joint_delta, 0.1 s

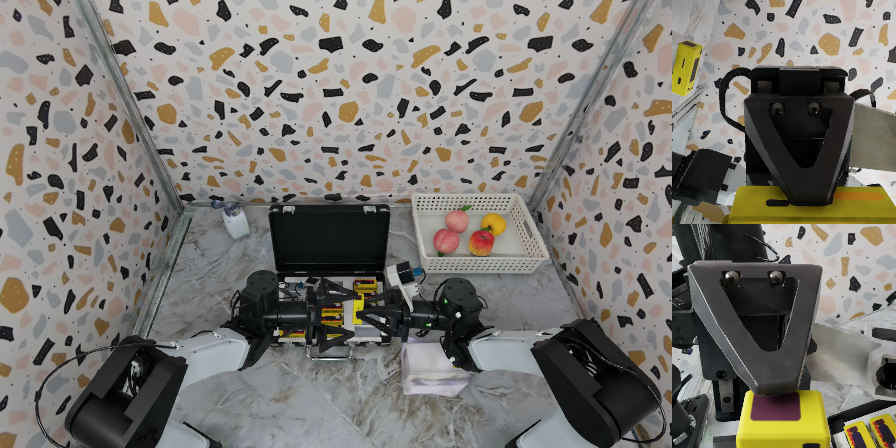R joints 28 91 30 62 -57 22, 251 -6 202, 8 100 0, 93 -8 -35, 24. L joints -27 84 31 42 59 -102, 244 21 194, 7 -99 -9, 37 -6 93, 94. Camera -126 47 873, 67 0 -74, 1 -100 0

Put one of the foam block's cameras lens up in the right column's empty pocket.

R500500500500500500490 L492503516505483492501
